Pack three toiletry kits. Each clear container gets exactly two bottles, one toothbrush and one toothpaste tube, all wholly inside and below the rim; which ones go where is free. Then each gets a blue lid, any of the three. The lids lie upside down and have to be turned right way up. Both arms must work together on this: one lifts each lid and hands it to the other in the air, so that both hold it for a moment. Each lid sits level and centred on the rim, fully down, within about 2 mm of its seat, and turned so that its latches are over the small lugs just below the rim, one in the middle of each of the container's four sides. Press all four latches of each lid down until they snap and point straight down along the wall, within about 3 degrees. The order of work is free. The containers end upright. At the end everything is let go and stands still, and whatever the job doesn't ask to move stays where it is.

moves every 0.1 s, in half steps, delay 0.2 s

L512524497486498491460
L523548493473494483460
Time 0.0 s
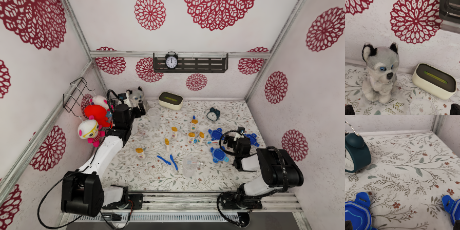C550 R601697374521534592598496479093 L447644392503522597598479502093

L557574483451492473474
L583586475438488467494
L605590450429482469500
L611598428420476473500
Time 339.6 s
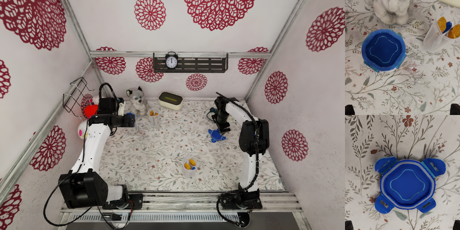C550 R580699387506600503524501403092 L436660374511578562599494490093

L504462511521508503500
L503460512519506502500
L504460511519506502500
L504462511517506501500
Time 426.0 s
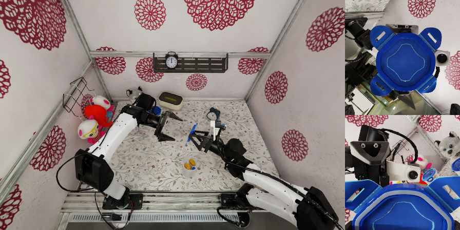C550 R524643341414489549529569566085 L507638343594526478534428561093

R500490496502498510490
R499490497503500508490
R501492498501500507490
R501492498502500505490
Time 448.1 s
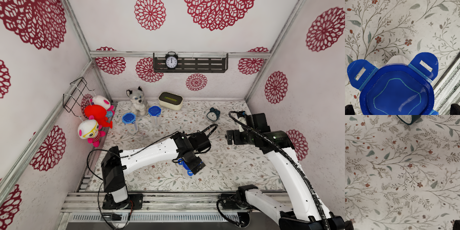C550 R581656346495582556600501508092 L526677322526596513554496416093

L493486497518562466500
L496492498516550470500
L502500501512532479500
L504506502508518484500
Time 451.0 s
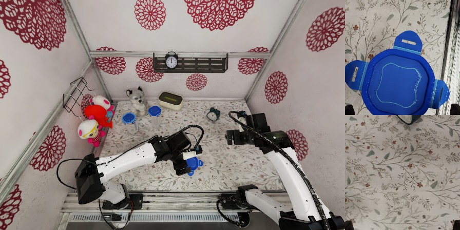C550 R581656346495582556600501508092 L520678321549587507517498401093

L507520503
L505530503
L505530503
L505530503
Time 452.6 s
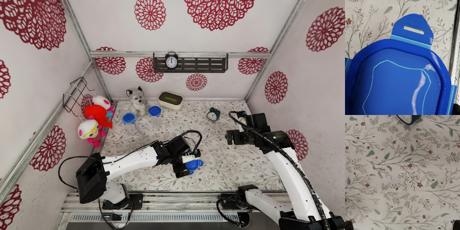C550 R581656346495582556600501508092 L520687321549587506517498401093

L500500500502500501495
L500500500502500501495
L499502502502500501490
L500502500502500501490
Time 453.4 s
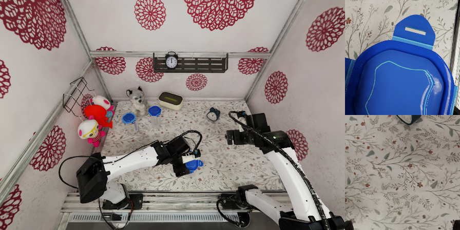C550 R581656346495582556600501508092 L520687321549587507517498401083

L495508496499500502495
L494508495499500502495
L494508495498500504495
L494508495498500504505
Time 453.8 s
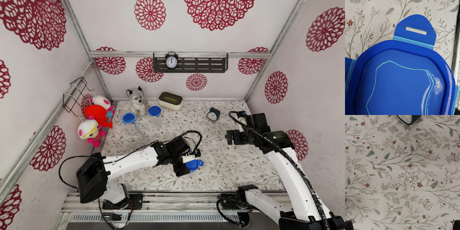C550 R581656346495582556600501508092 L521688321550586507517499401082

L492508494
L491508496
L491508496
L491508496
L494508495498500504514
L493508497498500504512
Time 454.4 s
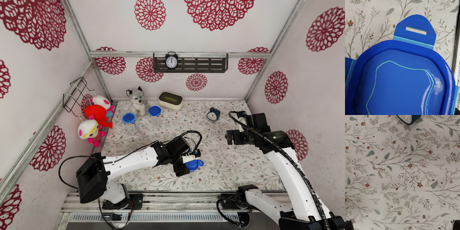C550 R581656346495582556600501508092 L521688322550586508517499401082

L493506497498500504508
L504492502
L505488503501500498500
L505486503
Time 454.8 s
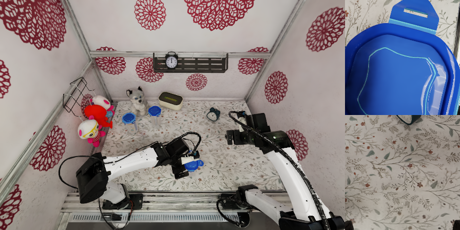C550 R581656346495582556600501508092 L519690321547588506517498402093

L504476502500500500500
L502464501498500499500
L504446500498502499500
L504436500
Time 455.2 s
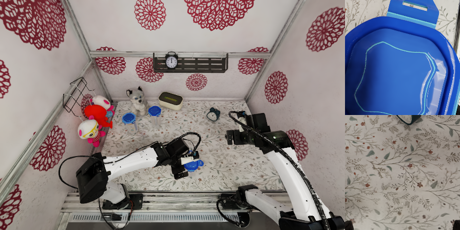C550 R581656346495582556600501508092 L518690320546589506517497402093

L506430496502508496500
L506432492502514496500
L506440492500532496500
L507446490501550494500
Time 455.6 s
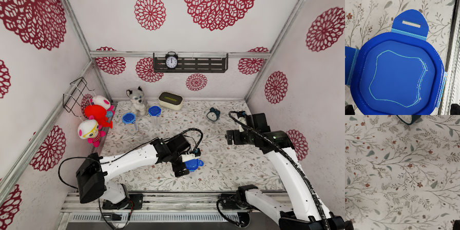C550 R581656346495582556600501508092 L518683320545589505516498401093

L509460500499566493500
L509476504499576493500
L511488510497570492500
L512492512498560490500
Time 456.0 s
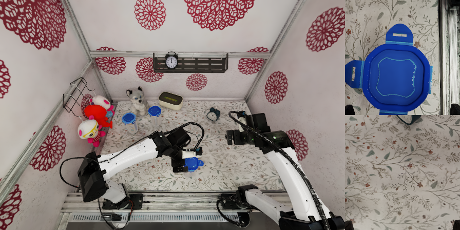C550 R581656346495582556600501508092 L519676321546589499500499400093

L512496508498540490500
L513498506498524490500
L511498501497514492500
L510498498497506492500
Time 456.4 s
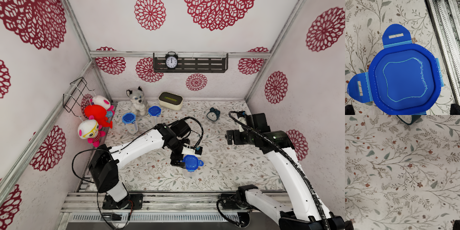C550 R581656346495582556600501508092 L520678325544589486472498404093

L510494498496504494500
L510492498496502494500
L508492497496502494500
L508492497496502494500
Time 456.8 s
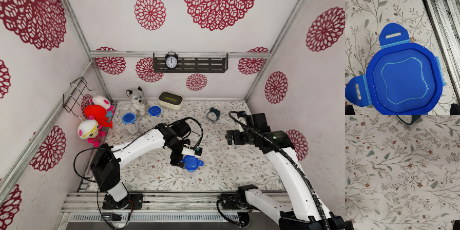C550 R581656346495582556600501508092 L520679325543589484468499405093

L507492499496502494500
L508492497496502494500
L507492499496502494500
L506494501
L505494503
L505494503
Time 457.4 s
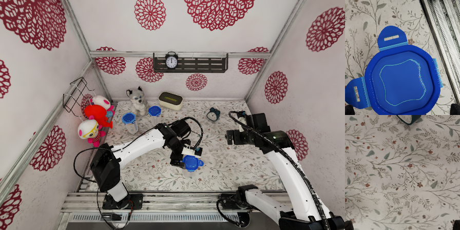C550 R581656346495582556600501508092 L520678325544588483468497405093

L505494503
L503496504
hold
hold
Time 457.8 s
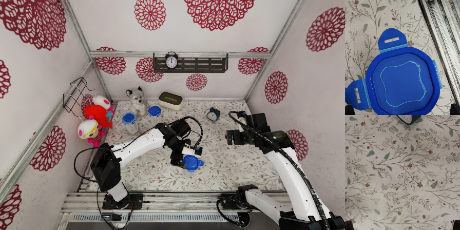C550 R581656346495582556600501508092 L521678325545587482467497406093

hold
L501500503
L503502504503500499500
L505506504
L506512507504500497500
L504522506
L503530504
L496542498
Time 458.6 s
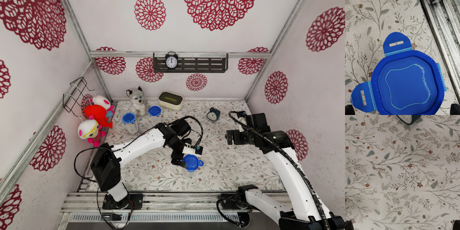C550 R581656346495582556600501508092 L522678326547587483467499406093

L495548497
L493548497
L493544497
L490540498500498504500
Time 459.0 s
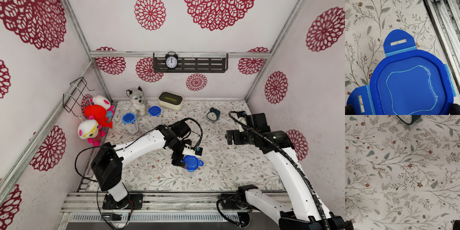C550 R581656346495582556600501508092 L522681326548586484467500406093

L486542498500498509500
L487532499500498509500
L489522499501498507500
L487520499501498507500
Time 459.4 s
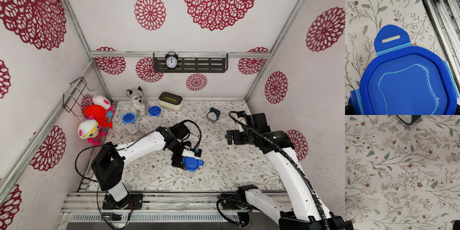C550 R581656346495582556600501508092 L522685325549585482467499406093

L487520499501498507500
L487520499501498507500
L487520499501498507500
L490516498501498507500
L495508497
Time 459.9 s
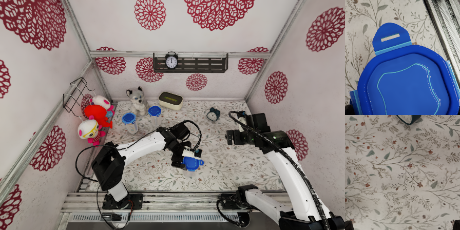C550 R581656346495582556600501508092 L522686326548586482467499406093

L496504498
hold
hold
hold
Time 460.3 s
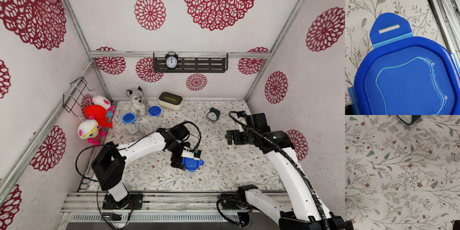C550 R581656346495582556600501508092 L521687326546587483468499405093

hold
L501498498498500499495
L501498498498500499495
L501500498498500499490
L501500498498500499490
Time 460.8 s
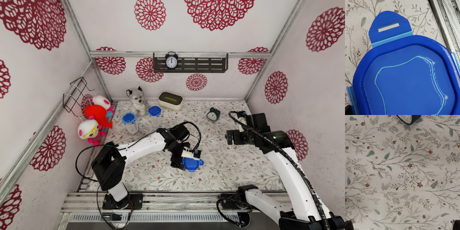C550 R581656346495582556600501508092 L521688326546587483468499405090

L501502498498500499490
L501504498500500500490
L501506498500500500490
L499506497500500500491
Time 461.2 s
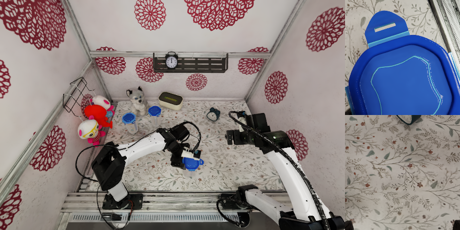C550 R581656346495582556600501508092 L521688326546587483468499405080

L498506499500500500493
L498506499500500500495
L498506499500500500495
L498506499500500500505
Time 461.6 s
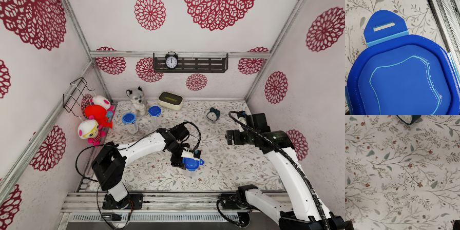C550 R581656346495582556600501508092 L521688326546587483468499405078

L498506499
L498506499
L498506499
L496506500
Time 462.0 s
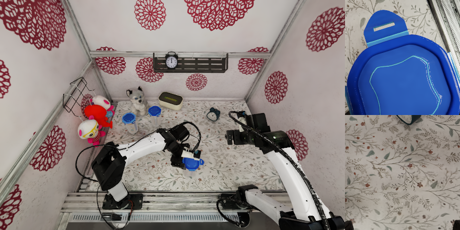C550 R581656346495582556600501508092 L521688326546587483468499405078

L496506500500500500515
L496506498500500500515
L498504499500500500510
L504494502
L503490504503500499500
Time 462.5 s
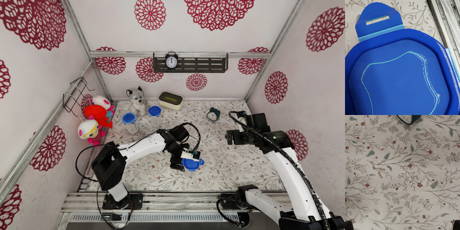C550 R581656346495582556600501508092 L520690325545587482468497405092

L502488501500500500500
L498478499499500502500
L496466498498500504500
L496450498
L496438498
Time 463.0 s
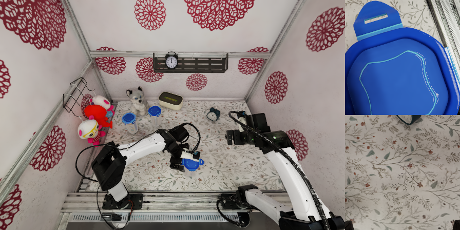C550 R581656346495582556600501508092 L520690325545587482468497405092

L499436502499494502500
L501434503502488501500
L505442509502470501500
L506450511504452502500
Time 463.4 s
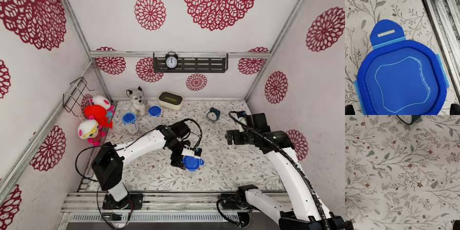C550 R581656346495582556600501508092 L521683325545587482468496405092

L507458510503430499500
L509462513504414495500
L504474511504404495500
L501484512503398495500
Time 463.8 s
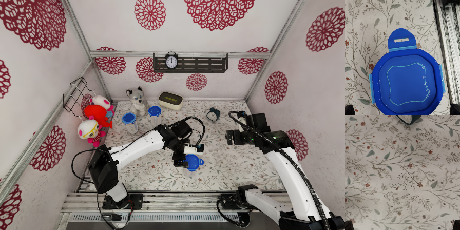C550 R581656346495582556600501508092 L522677326546588492490496401092

L498488510504396495500
L495488511504396495500
L493484510505396494500
L489484510507396494500
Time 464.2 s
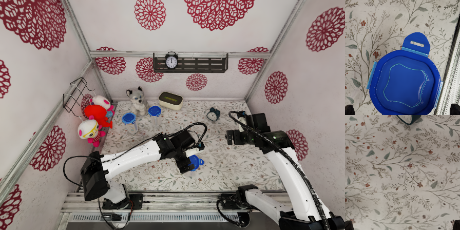C550 R581656346495582556600501508092 L522676323544589512532497405092

L485484508507396494500
L481486507508396497500
L489484508508400497500
L490486507510404498500
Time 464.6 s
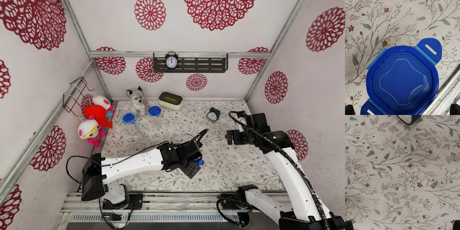C550 R581656346495582556600501508092 L522676320535589529570497428092

L495492506510420498500
L497496505510436498500
L498502508509458500500
L500506509508474502500
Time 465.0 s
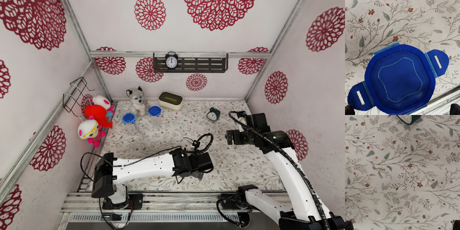C550 R581656346495582556600501508092 L524676318521589541592496461092

L498504510509486504500
L495500511509494504500
L495496511509496504500
L495492511509496504500
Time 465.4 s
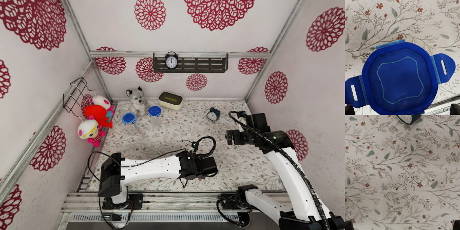C550 R581656346495582556600501508092 L525679317516589543596496472092

L495494511509496504500
L495494511509498504500
L495494511509498504500
L494494508507498503500
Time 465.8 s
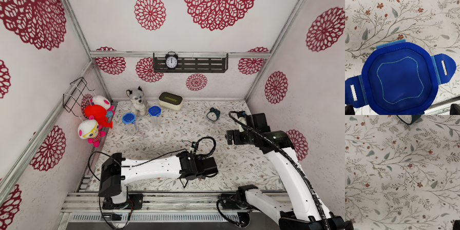C550 R581656346495582556600501508092 L525679317516589544596496473092

L495496506
L498496504
L499496502
hold
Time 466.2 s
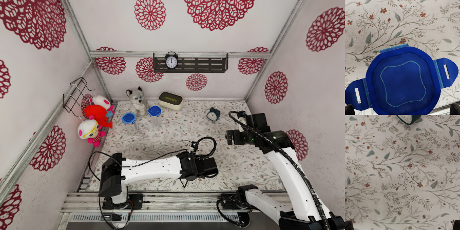C550 R581656346495582556600501508092 L524678318515587547596498474092

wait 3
L503500499
L504502500
L504506500
L506512501499500497500
L504522500
L504530500
L502540501
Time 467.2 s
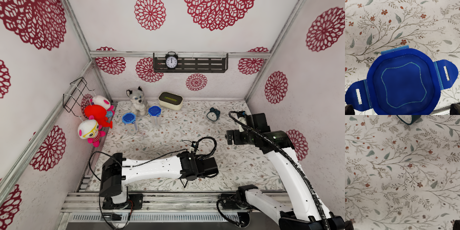C550 R581656346495582556600501508092 L525678319515587547597498474092

L500546500
L500544500
L500542500
L498536499
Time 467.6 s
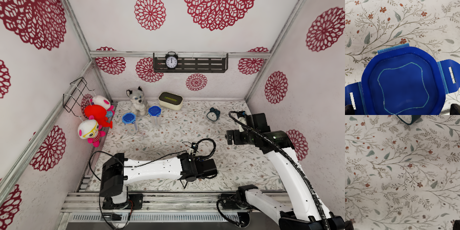C550 R581656346495582556600501508092 L525682319515587547597498474092

L496530498499500502500
L498522499
L500516500
L501514498
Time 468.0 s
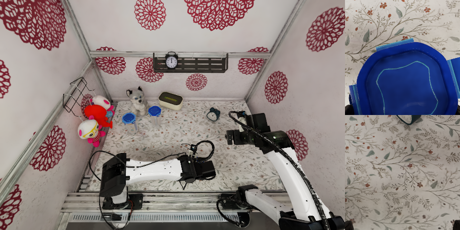C550 R581656346495582556600501508092 L524686319514587547597498474092

L501512498
L498512499
L498512499
L498512499
L498508499
L501504498
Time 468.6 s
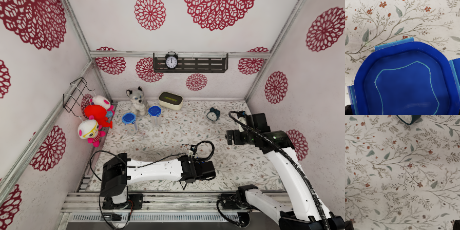C550 R581656346495582556600501508092 L524687319514587547597498474092

hold
L500502500498500499495
L500500500498500499495
L500502500498500499490
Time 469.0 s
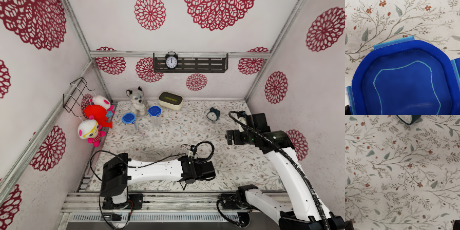C550 R581656346495582556600501508092 L524687319514587547597499474092

L501502498498500499490
L501504498498500499490
L498506499500500500490
L496506498500500500490
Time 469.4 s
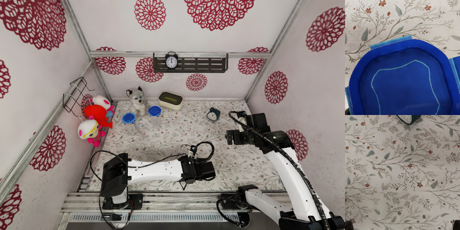C550 R581656346495582556600501508092 L524688319514587547597498474084

L492506498499500502490
L492506498499500502495
L492506498496500503495
L492506498496500503495
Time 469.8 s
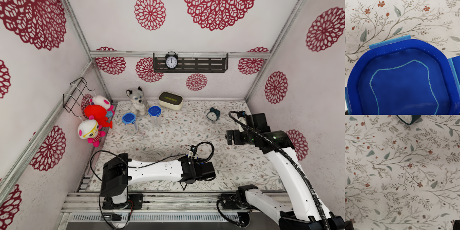C550 R581656346495582556600501508092 L525688319515587548597498474081

L493506497496500503505
L494506495
L494506495
L493506497
L493506497
L494506495496502503514
L494506495496502503512
L495504496499502502509
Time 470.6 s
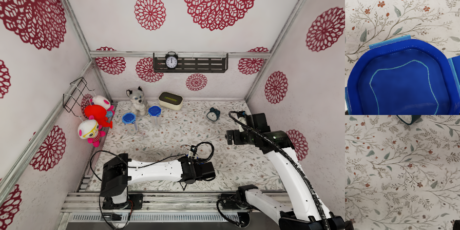C550 R581656346495582556600501508092 L524688319515587548597498474083

L502494501
L499490502502500501500
L496488503
L495476502501500503500
